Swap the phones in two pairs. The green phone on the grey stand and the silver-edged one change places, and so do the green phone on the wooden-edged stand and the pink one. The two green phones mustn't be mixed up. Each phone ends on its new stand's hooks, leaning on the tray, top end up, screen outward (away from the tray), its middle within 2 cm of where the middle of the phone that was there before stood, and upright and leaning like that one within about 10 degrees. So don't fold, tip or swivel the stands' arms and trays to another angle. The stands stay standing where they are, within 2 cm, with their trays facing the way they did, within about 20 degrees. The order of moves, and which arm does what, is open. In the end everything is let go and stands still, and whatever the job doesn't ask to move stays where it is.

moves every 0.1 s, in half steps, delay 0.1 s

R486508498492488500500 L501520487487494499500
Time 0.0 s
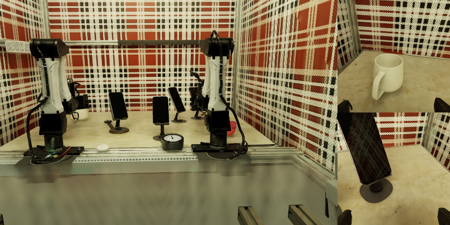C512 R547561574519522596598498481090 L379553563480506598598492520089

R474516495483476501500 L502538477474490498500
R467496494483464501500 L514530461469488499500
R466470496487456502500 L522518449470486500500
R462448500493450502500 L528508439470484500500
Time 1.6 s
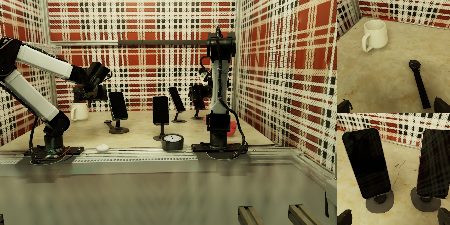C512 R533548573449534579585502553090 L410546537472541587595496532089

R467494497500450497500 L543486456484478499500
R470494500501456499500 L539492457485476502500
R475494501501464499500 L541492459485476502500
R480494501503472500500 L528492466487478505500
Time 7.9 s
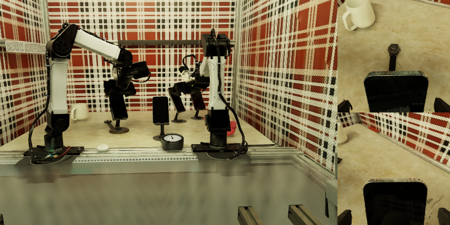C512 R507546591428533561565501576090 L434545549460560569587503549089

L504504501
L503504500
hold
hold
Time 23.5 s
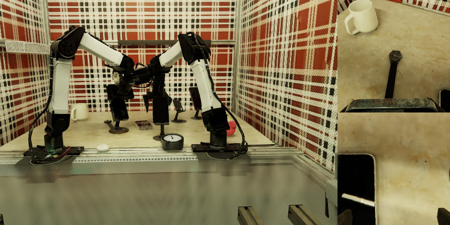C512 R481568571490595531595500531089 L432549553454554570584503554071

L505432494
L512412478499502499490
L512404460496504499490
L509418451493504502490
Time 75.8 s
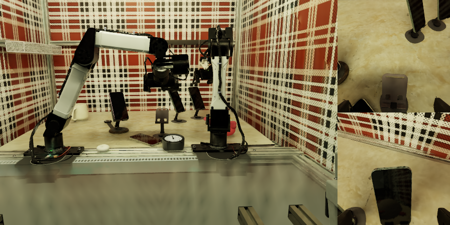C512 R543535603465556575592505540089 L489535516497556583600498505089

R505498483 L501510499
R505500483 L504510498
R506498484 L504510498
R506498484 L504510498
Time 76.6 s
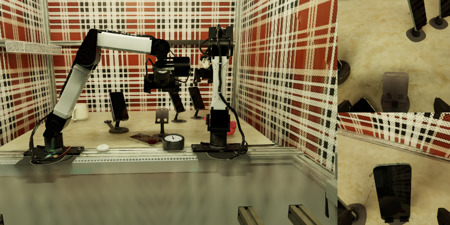C512 R543535601465557574591504540089 L489536516496556583600500505089

R500504500
hold
hold
hold
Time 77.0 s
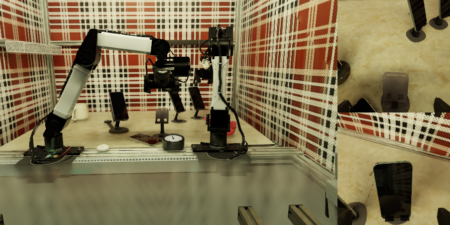C512 R543535601465557574591504541089 L489536515495556583600500506089

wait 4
L493510496491496498500
L484522494483490495500
L474534493473484494500
L467544492464478492500
L457550496457472491500
L450554498454470488500
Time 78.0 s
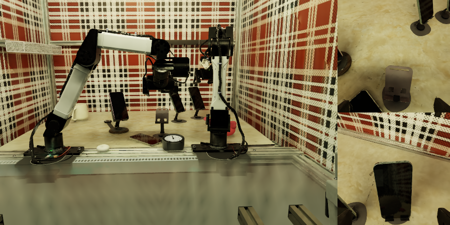C512 R543535601465557574591504541089 L486541515490567574599497515089

L447556492451468488500
L446554488451468485500
L450542484452468481500
L451532482454466477500
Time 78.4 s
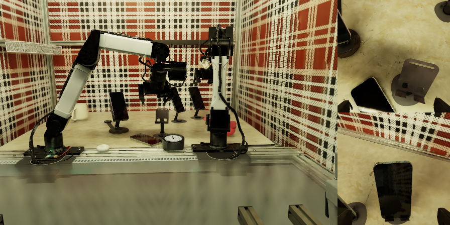C512 R543535601465557574591504541089 L479549516482579559596500529089

L459528479455466475500
L466530477455466472500
L471532476455466472500
L473530476456464471500
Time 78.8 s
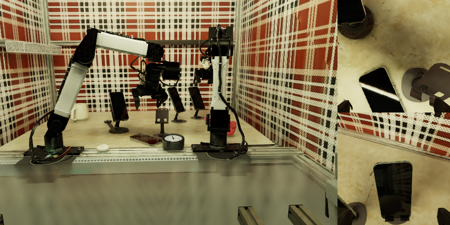C512 R543535601465557574591504541089 L472555516481589540589499545089

L480526474459464468500
L485524472460464466500
L487522472462466465500
L492522473463466463500
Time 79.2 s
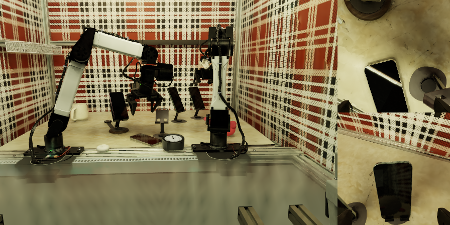C512 R543535601465557574591504541089 L468560514486597520578499562089

L495524479467470465500
L499528483474474466500
L505540486480480471500
L509550490486486474500
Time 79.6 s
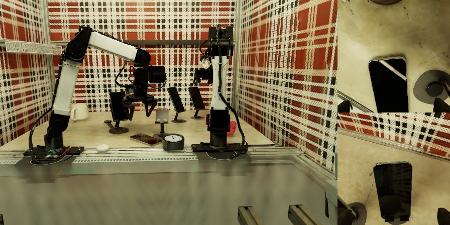C512 R543535601465557574591504541089 L465567513494599508570499571089

L515534492489492479500
L514530494494494483500
L513526495494496486500
L502536491492496490500
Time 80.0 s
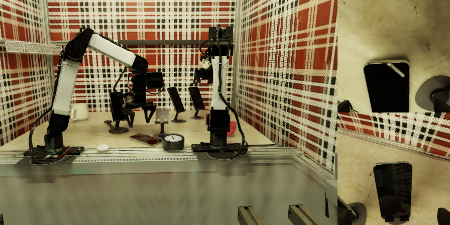C512 R543535601465557574591504541089 L466573513497600507569496572089

L498536490493496493500
L500530492493496493500
L500528492491496495500
L497526492491496495500
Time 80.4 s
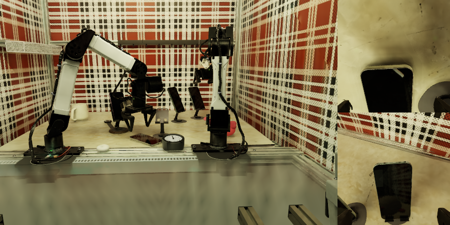C512 R543535601465557574591504541089 L465576512498600507569496572089

L494528489491496498500
L492530488490496499500
L492530488490496499500
L494526489490498499500
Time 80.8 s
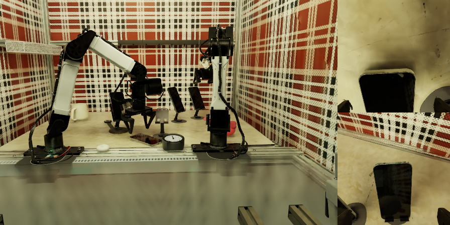C512 R543535601465557574591504541089 L465579512498600507569496573089

L494520489490498499500
L495514490491498498500
L495512490491498498500
L495512490491498498500
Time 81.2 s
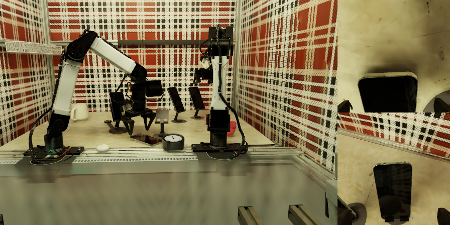C512 R543535601465557574591504541089 L465579512498600507569497573089

L494512489491498498500
L495508490491498498500
L500504492494498497500
L501500496
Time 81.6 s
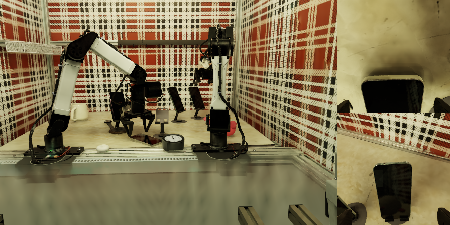C512 R543535601465557574591504541089 L464581511498600503568499574089

hold
hold
hold
hold
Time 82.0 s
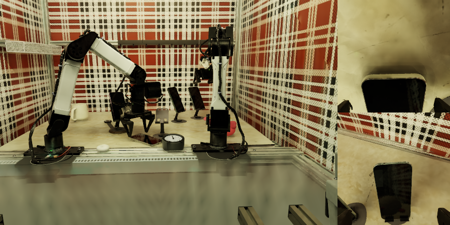C512 R543535601465557574591504541089 L464581511499600503567499574089

hold
L502506504
L505516507504496498500
L505516507
L503520506
L503522506
L500524506
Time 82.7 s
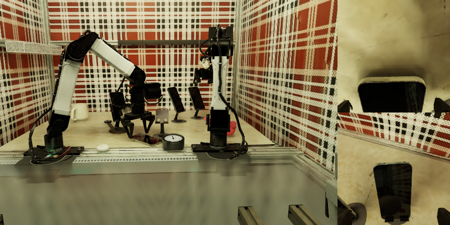C512 R543535601465557574591504541089 L465583511501600504567497575089

L497526503500500503500
L496526502
L496524502499502504500
L496520502
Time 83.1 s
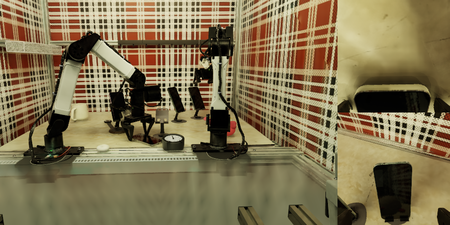C512 R543535601465557574591504541089 L464586511500600503566498575089

L499514501
L499514501
L499514501500502503467
L499514501500502503467
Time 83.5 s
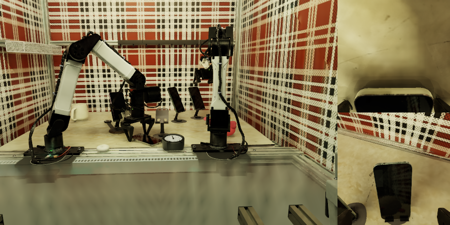C512 R543535601465557574591504541089 L464586511499600503566499575075

L500512503500502503482
L500512503501502501486
L502512504501502501486
L500512503500502503486
L497512503
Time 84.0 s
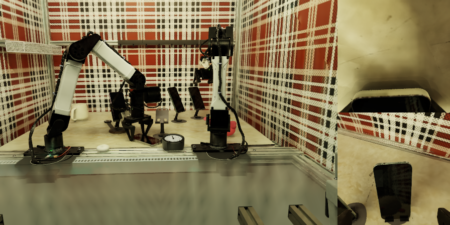C512 R543535601465557574591504541089 L464586511499600503567499575071

L497512503
L499512501
L497512503
L497512503
L497512503
L499512501
L497512503
L497512503
L499512501
L497512503
L497500503
L496490502
L493466502
L492442503
L475400501500500506490
L460362499499502507490
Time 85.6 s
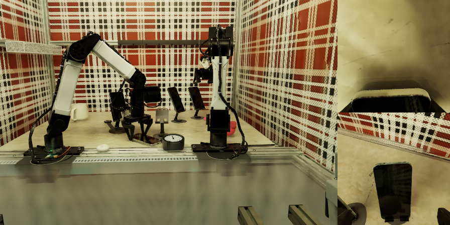C512 R543535601465557574591504541089 L462582511496600501567502574071

L462334500506512505490
L469362496506512503490
L470364494509520505490
L477378490513530509490
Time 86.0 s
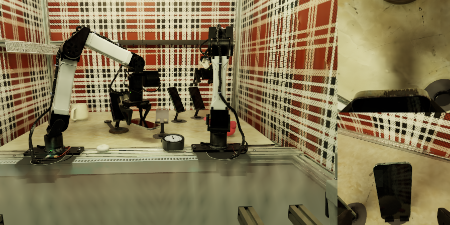C512 R543535601465557574591504541089 L460565513495600505571500571071

L488368489520540508490
L502370489526544505490
L504376487529546504490
L508390494533544506490
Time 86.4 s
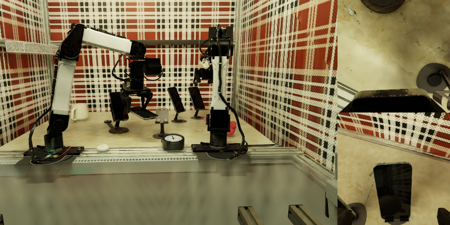C512 R543535601465557574591504541089 L464553513494599515582497557071

L513402501537542507490
L520418505540540510490
L526434507542538511490
L534448510543536515490
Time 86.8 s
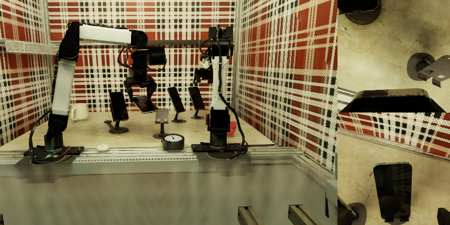C512 R543535601465557574591504541089 L470544513495594534593492535071

L540454512545534516490
L549448515546534515490
L550440516547534511490
L556434516547534508490
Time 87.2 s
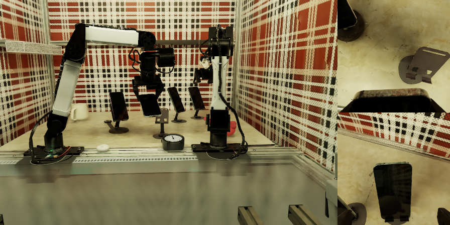C512 R543535601465557574591504541089 L477543513494587549598497518071

L557432514546532506490
L544438514537524501490
L537444512531520499490
L533448511530516497490
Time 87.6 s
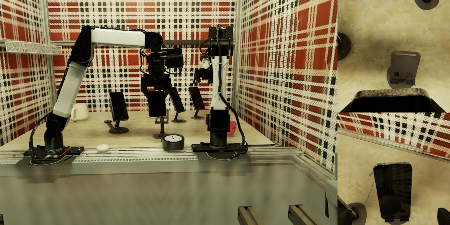C512 R543535601465557574591504541089 L485540514498578562600500503071

L529448510524512495490
L526458513521510492490
L519464518517508491490
L512464516515506492490
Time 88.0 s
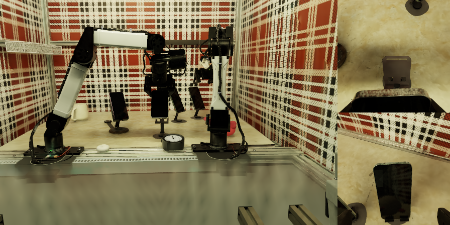C512 R543535601465557574591504541089 L489540515501575566600500499071

L502470515514504494490
L496474516511502497490
L491476519511500497490
L491472522510498495490
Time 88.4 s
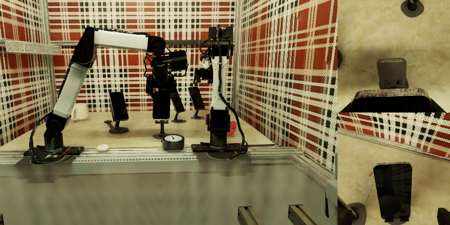C512 R543535601465557574591504541089 L490542516501575567600501496071

L488472522510498495490
L490470520510498495490
L491468516510500495490
L492462512510500492490
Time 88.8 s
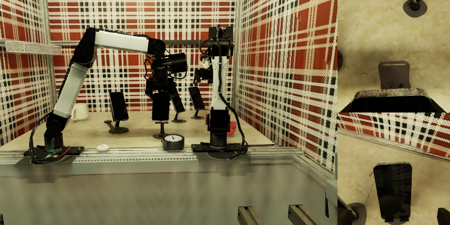C512 R543535601465557574591504541089 L489544518500575567600503497071

L493460510510500492490
L493458507510500492490
L493454507510498492490
L493454507510498492490
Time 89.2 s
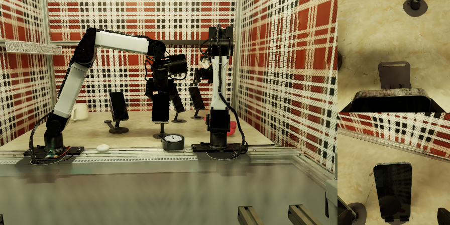C512 R543535601465557574591504541089 L489544518500574567600503497071

L493456507508498491490
L495458506507498490490
L497464503505500491490
L499476501503500494490
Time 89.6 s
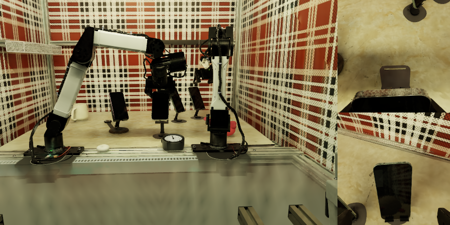C512 R543535601465557574591504541089 L488539519502572570600499497071

L501492501
L501504499
L501508499
L501508499
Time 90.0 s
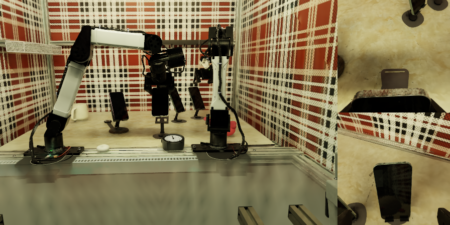C512 R543535601465557574591504541089 L488538519503571570600499497071

L501508499
L501508499
L501508499
L501508499
L501508499
L501508499
L506504517501502501490
L513500533501506501490
L514498562504504501490
L516498580
L519500583504502498490
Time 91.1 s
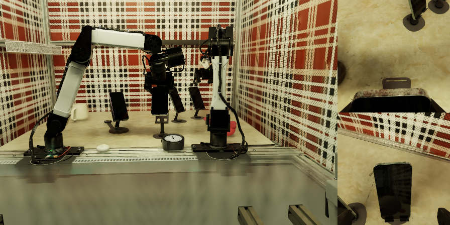C512 R543535601465557574591504541089 L488537527502571571600500497071

L522504577
L523510564501504496490
L525514556501504496490
L525520544501504493490
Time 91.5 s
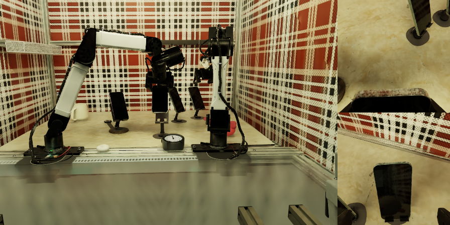C512 R543535601465557574591504541089 L487538539500569572600501499071

L524524539501504493490
L521530525498502493490
L516540512
L514546499
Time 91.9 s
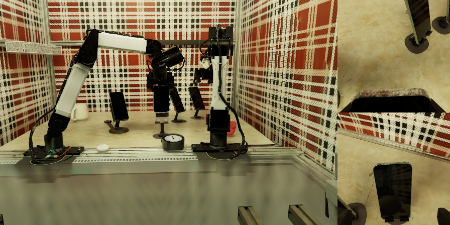C512 R543535601465557574591504541089 L488540544501569573600499499071

L512546492
L515540489
L515536487
L516530485
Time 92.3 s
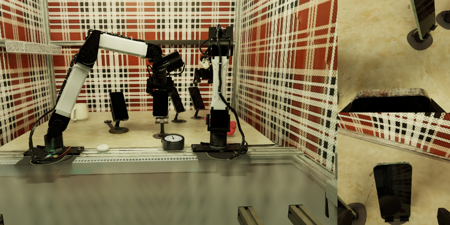C512 R543535601465557574591504541089 L488545543500569572600501499071

L515528484
L516520482500502494490
L515518481500502494490
L512516481
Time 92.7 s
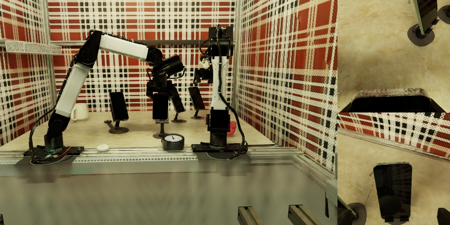C512 R543535601465557574591504541089 L488548542500570572600502498071

L511514483
L509510487501500493490
L509502490501500493490
L510500492501500493490
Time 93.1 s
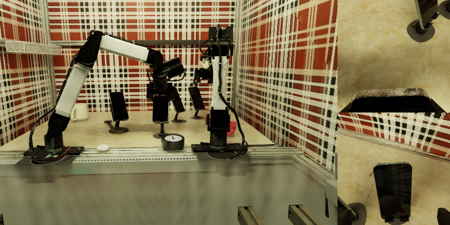C512 R543535601465557574591504541089 L488550541500570571600503497071

L508500494501500493490
L508500494501500493490
L508500494501500493490
L508500494501500493490
L505500494
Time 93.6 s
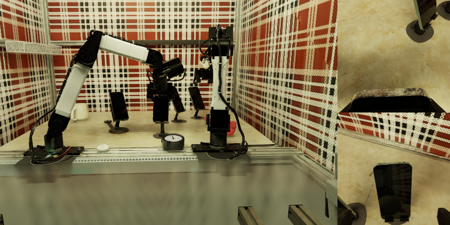C512 R543535601465557574591504541089 L489550541501570572600501497071

L505500494
L504500496
L503500497
hold
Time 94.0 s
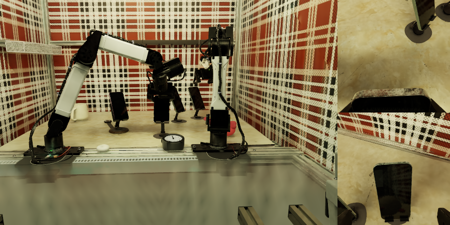C512 R543535601465557574591504541089 L489550540502569572600499498071

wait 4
L498500493499498501490
L494502489499494501490
L494502483499492501490
L492502479499492501490
L490502475497492503490
L490502475497492506490
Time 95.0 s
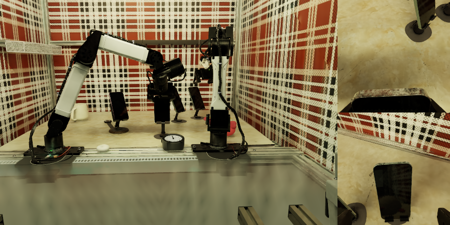C512 R543535601465557574591504541089 L489550537501569572600497501071

L489502482497494506490
L491502483499494507490
L490502488499494507490
L490500488499494507490
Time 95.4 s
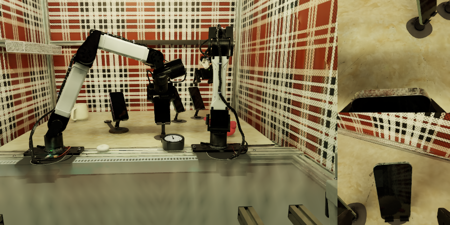C512 R543535601465557574591504541089 L489550534500570572600496504071

L494500489500496508490
L497500489500496508490
L497502494500496508490
L494504500500498508490
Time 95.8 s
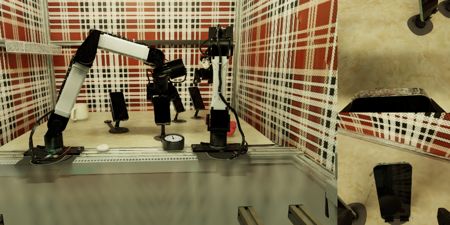C512 R543535601465557574591504541089 L489549531499570571600496505071

L495506506502498510490
L495506509502498510490
L495506509502498510490
L495506509502498510490
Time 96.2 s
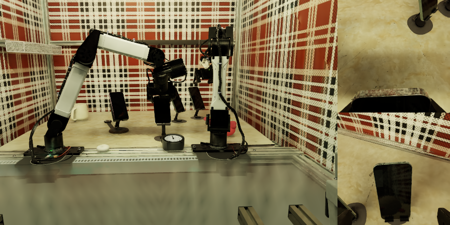C512 R543535601465557574591504541089 L489549531499570571600496505071

L495506509503498508490
L493504507502498507490
L495502506
L496500504
